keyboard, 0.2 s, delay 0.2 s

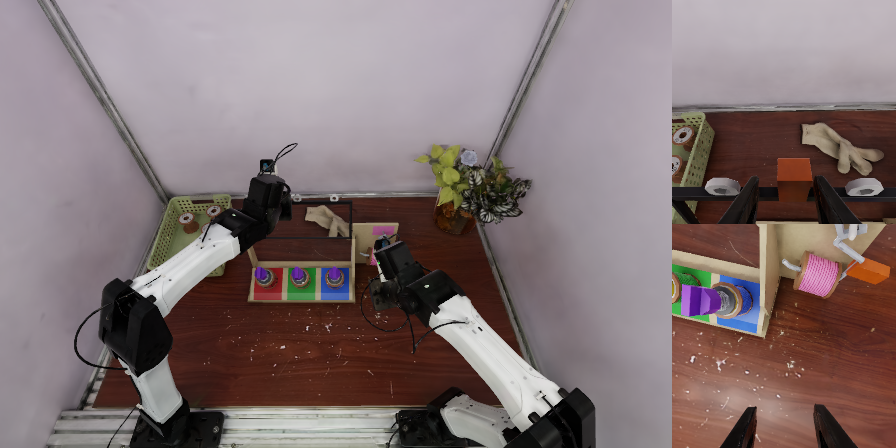R 107 706 374, -14 86 50, 97 3 24, 40. L -166 624 603, -1 49 87, 100 1 0, 39. Camera 900, -1 77 63, 100 1 0

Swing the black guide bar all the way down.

-
